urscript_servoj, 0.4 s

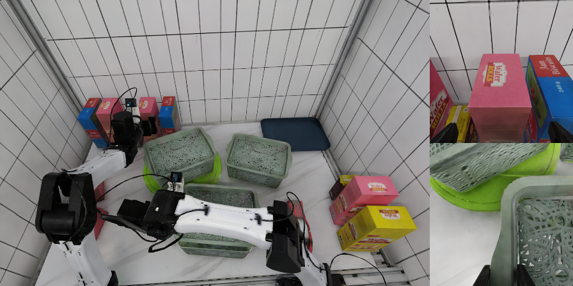R joints 75 122 119 -79 34 80, 204 92 179, 57 -4 -82, -12 -99 -4, 25. L joints -7 110 77 19 -5 0, 582 249 220, 97 -4 -26, -4 -100 -1, 84. Camera -94 -15 818, 66 -2 -75, -6 -100 -2
servoj([1.3029, 2.1371, 2.0818, -1.3805, 0.5925, 1.4021]) # right
rq_move(186) # right
servoj([-0.1216, 1.9242, 1.3485, 0.3233, -0.0871, -0.0033]) # left
rq_move(22) # left

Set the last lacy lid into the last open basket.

servoj([1.3219, 2.2001, 2.0423, -1.3531, 0.6412, 1.4362]) # right
rq_move(255) # right
servoj([-0.1223, 1.9074, 1.3472, 0.3148, -0.0883, -0.0026]) # left
rq_move(20) # left
